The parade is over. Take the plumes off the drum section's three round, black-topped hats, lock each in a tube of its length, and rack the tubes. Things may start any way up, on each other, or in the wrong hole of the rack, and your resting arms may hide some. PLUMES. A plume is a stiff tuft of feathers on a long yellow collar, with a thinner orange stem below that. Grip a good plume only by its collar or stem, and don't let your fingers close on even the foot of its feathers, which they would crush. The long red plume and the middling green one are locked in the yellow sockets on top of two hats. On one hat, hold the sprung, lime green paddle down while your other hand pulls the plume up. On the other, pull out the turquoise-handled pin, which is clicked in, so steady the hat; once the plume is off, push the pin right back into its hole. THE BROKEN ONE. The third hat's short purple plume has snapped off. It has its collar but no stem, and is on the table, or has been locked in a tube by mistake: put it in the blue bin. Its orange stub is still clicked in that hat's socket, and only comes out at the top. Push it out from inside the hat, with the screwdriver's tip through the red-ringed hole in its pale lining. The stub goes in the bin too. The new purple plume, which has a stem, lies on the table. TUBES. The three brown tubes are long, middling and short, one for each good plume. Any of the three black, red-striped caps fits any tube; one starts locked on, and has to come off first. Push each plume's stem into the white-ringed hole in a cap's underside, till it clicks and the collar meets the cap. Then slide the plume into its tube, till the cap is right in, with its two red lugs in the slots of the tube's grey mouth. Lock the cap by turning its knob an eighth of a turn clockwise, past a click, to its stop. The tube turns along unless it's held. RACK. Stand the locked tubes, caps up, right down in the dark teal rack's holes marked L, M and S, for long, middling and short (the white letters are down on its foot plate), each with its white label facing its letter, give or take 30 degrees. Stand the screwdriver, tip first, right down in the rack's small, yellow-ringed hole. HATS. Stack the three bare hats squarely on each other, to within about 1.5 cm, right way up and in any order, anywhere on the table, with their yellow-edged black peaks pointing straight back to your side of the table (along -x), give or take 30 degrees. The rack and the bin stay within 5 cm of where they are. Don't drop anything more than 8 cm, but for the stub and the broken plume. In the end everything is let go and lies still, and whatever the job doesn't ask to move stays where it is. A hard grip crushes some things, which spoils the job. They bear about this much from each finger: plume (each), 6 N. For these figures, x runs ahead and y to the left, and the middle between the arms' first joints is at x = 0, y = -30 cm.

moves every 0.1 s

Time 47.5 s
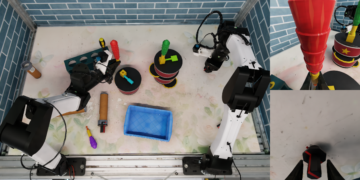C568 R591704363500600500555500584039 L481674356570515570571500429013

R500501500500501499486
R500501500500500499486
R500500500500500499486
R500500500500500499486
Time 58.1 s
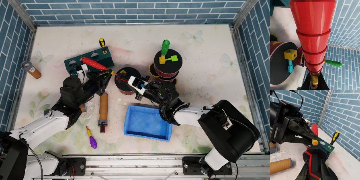C568 R486670332413504549546471584020 L473670341563522575506403523013

L500503500
L500503500
L500503500
L501503499
L501502499
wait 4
L499502499
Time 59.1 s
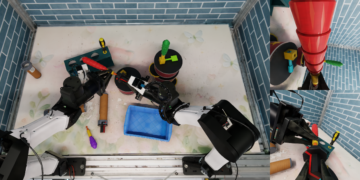C568 R486670332413504549546471584020 L474670341563522574507403523013

hold
hold
hold
L502502499499499501500
L505502497
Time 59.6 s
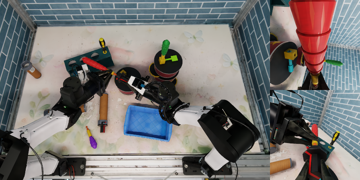C568 R486670332413504549546471584020 L474670340563521574507403523013

L506502497
L507502496
L506501497
L504501498499496500500
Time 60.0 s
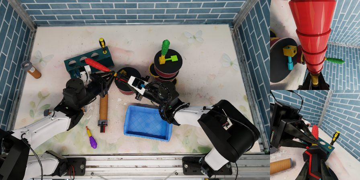C568 R486670332413504549546471584020 L477670339564522573507403522013

L503500498499496500500
L503501498499496500500
L505500496499497500500
L508499495
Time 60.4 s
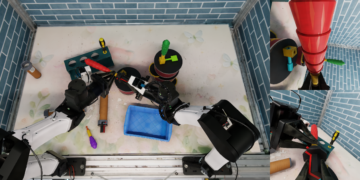C568 R486670332413504549546471584020 L477671339562522576508403522013

L509499494
L506499495
L503499496
L501499498
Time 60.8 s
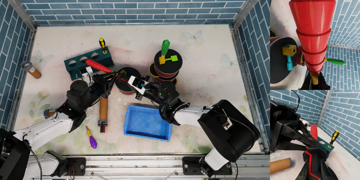C568 R487670332413504549546471584020 L478671338561522576508403522013

L498499499
L498500499
L498499499
L500500498
L500500498
L500499498
L500499498
L500499498
L500499498
L500500498
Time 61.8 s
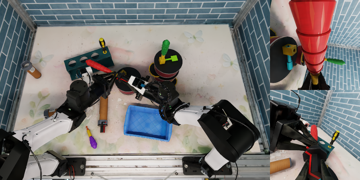C568 R486670332413504549546471584020 L478671338561522576507403523013

hold
hold
hold
hold
L500500500500500500540
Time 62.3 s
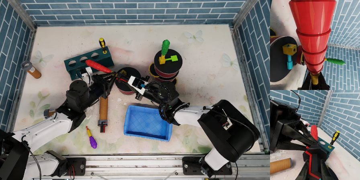C568 R486670332413504549546471584020 L478670338562522575507403523022

L500500500500500500540
L499500501500499500525
L498501502500499500505
L498501502
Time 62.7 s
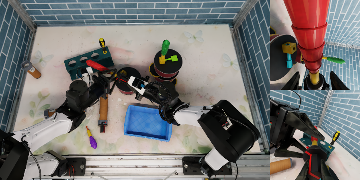C568 R486670332413504549546471584020 L479670337563522574507403523056

L498501502
L499501501
hold
L498497500
L498494499
L496492497
L494491496
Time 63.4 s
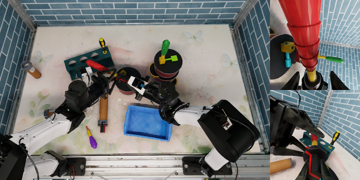C568 R486670332413504549546471584020 L478668337563521575506403522056

L493493495
L492495494
L492498493
L492498492
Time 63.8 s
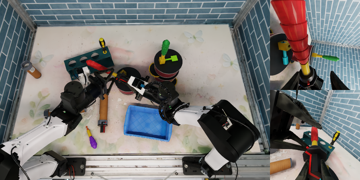C568 R486670332413504549546471584020 L476665335563520575506402521056

L491496490
L490495488
L488493485497500502500
L486492483497500502500
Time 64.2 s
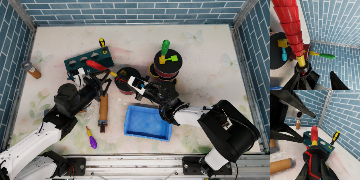C568 R486670332413504549546471584020 L473660331562519576505402520056

L486497488490498505500
L485504494482496507500
L484510501475494509500
L480509503473492509500
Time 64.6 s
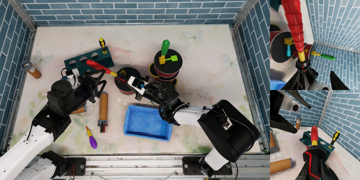C568 R486670332413504549546471584020 L469657330558531575508406533056

L475513502472491509500
L472520500471490510500
L469526499470489510500
L467528497469488509500
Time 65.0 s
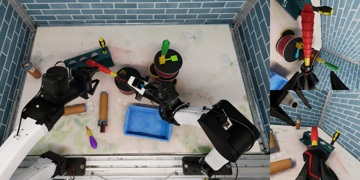C568 R486670332413504549546471584020 L461659332549552570510417554056

L464528496470487508500
L462527495471486508500
L460529492472486507505
L458531490472485507505
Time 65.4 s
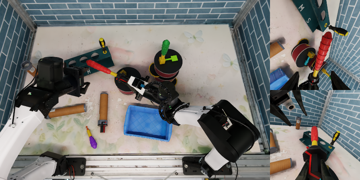C568 R486670332413504549546471584020 L450665333536571561505433574059

L457533485474486507500
L458533481476487507500
L465528480480489507500
L467526477481491508500
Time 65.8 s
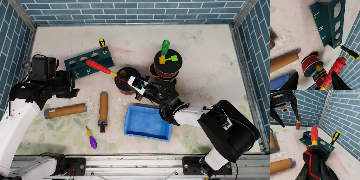C568 R486670332413504549546471584020 L438673329525583550497449586060

L467526473480491509500
L467525473481492509500
L467526468479493509500
L467527464477493510500
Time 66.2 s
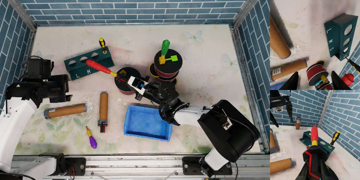C568 R486670332413504549546471584020 L429678324515590541492460591060

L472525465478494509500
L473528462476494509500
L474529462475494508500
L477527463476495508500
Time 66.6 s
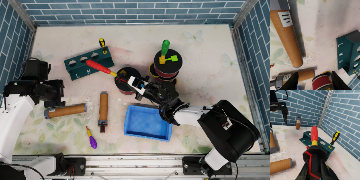C568 R486670332413504549546471584020 L422684318507596527487474596060

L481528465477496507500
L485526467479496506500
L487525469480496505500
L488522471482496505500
